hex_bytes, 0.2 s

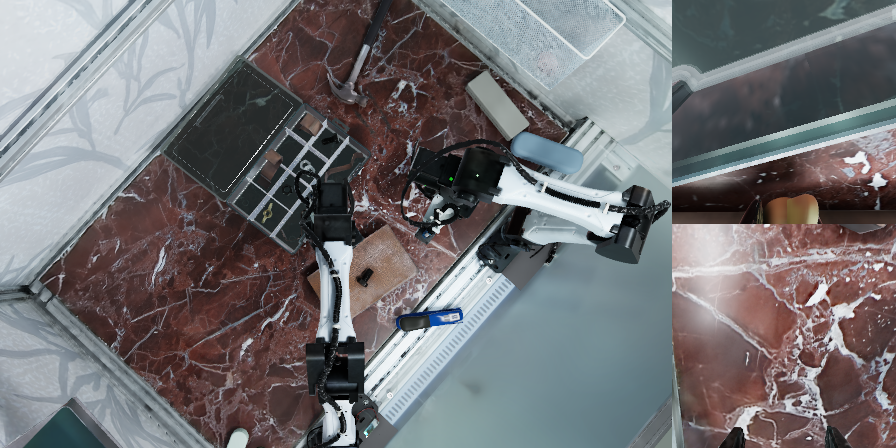R 223 1023 126, -1 100 -5, -82 2 57, 40. L 0 1130 32, 5 100 -8, 84 0 55, 19. Camera 1157, 0 100 7, 100 0 0

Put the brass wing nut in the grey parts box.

92081983380289C81396481480071E7FB808801FFF
